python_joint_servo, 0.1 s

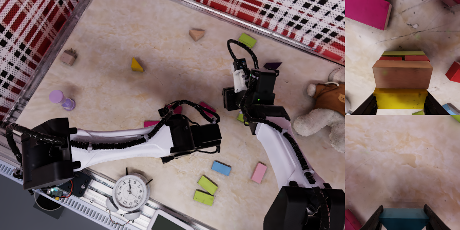R joints 21 123 84 -18 -8 -12, 479 -93 48, 45 33 -83, 58 -81 0, 57. L joints -54 116 85 -59 -2 -99, 227 2 52, 0 1 -100, 71 -70 -1, 60. Camera 162 -9 766, 21 9 -97, 42 -91 1
right.servo_j([0.372, 2.140, 1.461, -0.308, -0.140, -0.208])
right.gripper.move(0.057)
left.servo_j([-0.940, 2.025, 1.492, -1.027, -0.027, -1.733])
left.gripper.move(0.060)

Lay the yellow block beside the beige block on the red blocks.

right.servo_j([0.384, 2.152, 1.445, -0.279, -0.140, -0.199])
right.gripper.move(0.053)
left.servo_j([-0.929, 2.030, 1.485, -1.011, -0.025, -1.718])
left.gripper.move(0.050)
